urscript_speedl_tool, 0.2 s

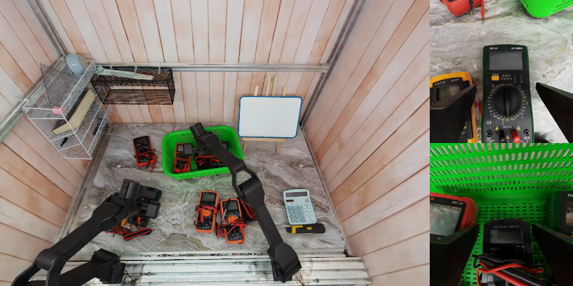R -71 865 649, -18 85 50, 98 11 18, 74. L -304 849 361, 5 85 52, 97 8 -22, 85. Camera 907, 0 78 63, 100 0 0

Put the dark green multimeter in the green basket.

speedl(in_tool([0.009, 0.001, -0.019, -0.01, 0.01, 0.00]), a=5) # right
rq_move(33) # right
speedl(in_tool([-0.025, 0.000, 0.042, 0.00, 0.00, 0.00]), a=5) # left
rq_move(0) # left
